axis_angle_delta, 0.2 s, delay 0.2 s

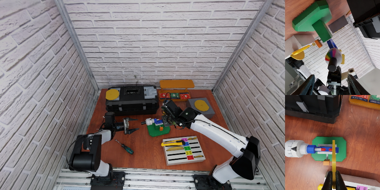R 303 -51 205, 48 15 -86, 29 -96 0, 4. L 295 147 142, 26 -95 -18, 83 12 54, 54. Camera -91 82 894, 65 3 -76, 3 -100 -2

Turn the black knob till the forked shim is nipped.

right position: 1.5 2.2 0.9; rotation: 0.59 -0.65 -0.48 5.0; gripper: 0.0
left position: 0.0 0.0 0.0; rotation: 0.02 -1.00 0.00 0.1; gripper: 5.5
